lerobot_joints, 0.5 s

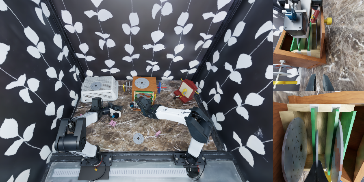R joints 50 104 68 -11 40 -54, 371 -25 134, 82 -2 -57, 57 -3 82, 3. L joints 1 86 35 9 59 98, 319 165 126, 39 -86 -33, -59 4 -81, 13. Camera -122 56 856, 64 -1 -77, -1 -100 1
{"right_j1.pos": 50.1, "right_j2.pos": 103.8, "right_j3.pos": 67.6, "right_j4.pos": -10.7, "right_j5.pos": 40.3, "right_j6.pos": -54.2, "right_grip.pos": 3, "left_j1.pos": 1.2, "left_j2.pos": 85.9, "left_j3.pos": 35.3, "left_j4.pos": 9.2, "left_j5.pos": 59.5, "left_j6.pos": 98.3, "left_grip.pos": 14}

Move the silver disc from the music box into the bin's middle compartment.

{"right_j1.pos": 50.8, "right_j2.pos": 103.2, "right_j3.pos": 67.8, "right_j4.pos": -12.1, "right_j5.pos": 41.2, "right_j6.pos": -53.3, "right_grip.pos": 18, "left_j1.pos": 1.2, "left_j2.pos": 85.9, "left_j3.pos": 35.3, "left_j4.pos": 9.2, "left_j5.pos": 59.5, "left_j6.pos": 98.3, "left_grip.pos": 13}
